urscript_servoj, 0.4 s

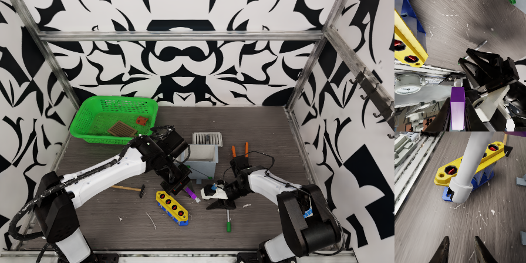R joints 17 87 41 -38 -51 -83, 190 -109 68, -16 77 -62, 98 21 1, 27. L joints -48 101 87 -58 32 -90, 193 -42 164, -24 -53 -81, 65 -71 28, 14. Camera -108 -57 884, 62 -1 -79, -1 -100 1
servoj([0.2908, 1.5210, 0.7187, -0.6603, -0.8956, -1.4443]) # right
rq_move(177) # right
servoj([-0.8291, 1.7686, 1.5151, -1.0084, 0.5610, -1.5683]) # left
rq_move(216) # left

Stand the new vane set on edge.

servoj([0.3231, 1.8403, 0.6468, -0.2969, -1.2991, -1.4350]) # right
rq_move(175) # right
rq_move(255) # left
